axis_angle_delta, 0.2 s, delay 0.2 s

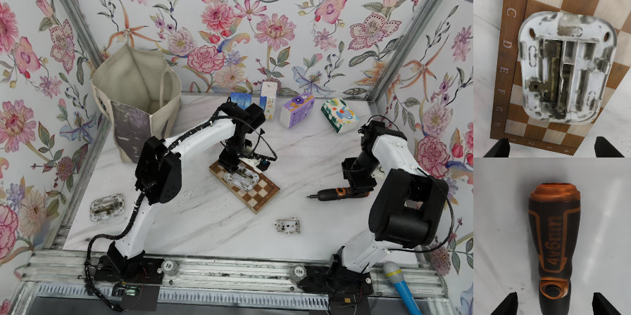R 278 -371 79, -1 -1 -100, -99 -14 1, 61. L 338 9 90, 5 1 -100, -90 43 -4, 68. Camera -150 -14 859, 55 2 -83, 4 -100 0

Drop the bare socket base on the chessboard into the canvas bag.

right position: 0.0 0.0 0.0; rotation: 0.26 0.61 0.74 0.2; gripper: 6.1
left position: -0.8 -0.1 -0.2; rotation: 0.01 0.65 -0.76 3.8; gripper: 6.9
